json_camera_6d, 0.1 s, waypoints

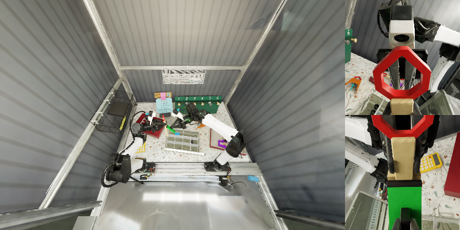R 4 84 714, -88 45 17, -7 -46 89, 9. L -57 61 696, 98 -20 -3, 7 46 -88, 18. Camera 897, -2 -61 -79
{"right": {"position": [0.004, 0.084, 0.714], "rotation": [-0.479, -0.764, -0.432, -0.067, -0.459, 0.886], "gripper": 0.009}, "left": {"position": [-0.057, 0.061, 0.696], "rotation": [-0.191, -0.865, -0.465, 0.067, 0.461, -0.885], "gripper": 0.018}}

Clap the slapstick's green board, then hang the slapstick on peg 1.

{"right": {"position": [0.007, 0.075, 0.707], "rotation": [-0.596, -0.691, -0.409, -0.075, -0.459, 0.885], "gripper": 0.004}, "left": {"position": [-0.057, 0.063, 0.697], "rotation": [-0.181, -0.864, -0.470, 0.055, 0.468, -0.882], "gripper": 0.000}}
